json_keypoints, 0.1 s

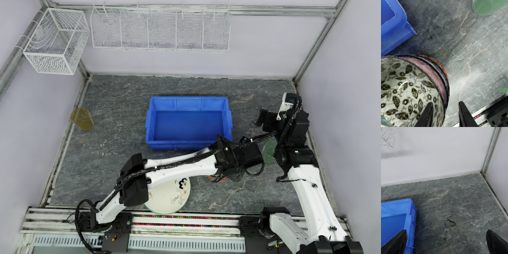R 354 -311 265, 91 -6 -41, -11 -99 -11, 94. L 181 -163 140, 27 -22 -94, -55 -84 4, 30. Camera -104 -15 930, 50 1 -86, 3 -100 1
{"right": {"points": [244.6, -304.1, 313.8, 360.2, -254.5, 271.2, 347.9, -367.1, 259.1]}, "left": {"points": [148.8, -136.4, 252.9, 167.9, -183.4, 141.4, 195.0, -141.9, 139.5]}}

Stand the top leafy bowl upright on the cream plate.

{"right": {"points": [244.6, -304.1, 313.9, 360.3, -254.5, 271.3, 348.0, -367.2, 259.3]}, "left": {"points": [152.6, -134.0, 249.7, 168.5, -184.1, 139.0, 196.5, -143.4, 135.7]}}
